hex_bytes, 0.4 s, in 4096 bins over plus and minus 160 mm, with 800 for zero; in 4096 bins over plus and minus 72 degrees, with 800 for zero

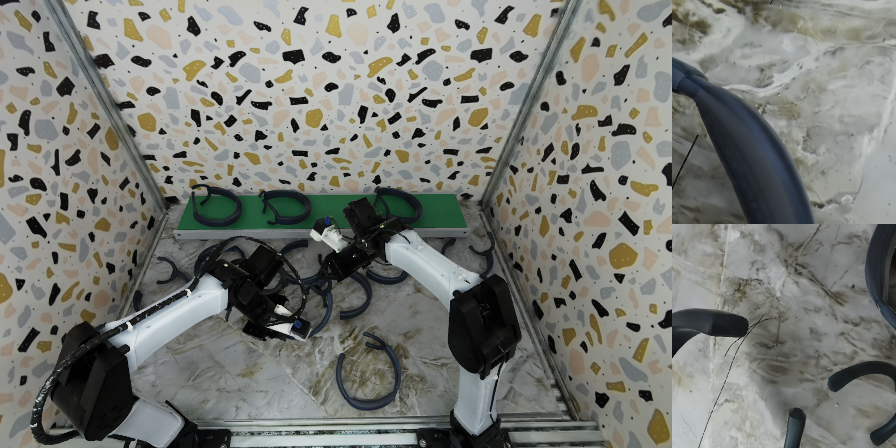R -33 702 477, -70 72 3, 50 46 73, 8. L -121 758 353, 39 92 -5, -42 14 -90, 20. Camera 876, 0 74 68, 100 0 0

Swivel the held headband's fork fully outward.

78C8D47C192D8B2823FFF803803802800800800FFF
